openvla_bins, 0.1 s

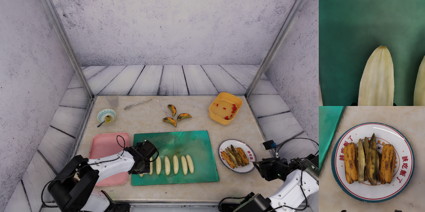R 445 250 734, -17 1 99, 96 -21 17, 40. L -95 324 863, 0 47 88, 100 -3 2, 24. Camera 888, -1 -66 -75

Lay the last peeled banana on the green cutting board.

128 128 128 128 128 128 117 128 128 128 128 128 128 69
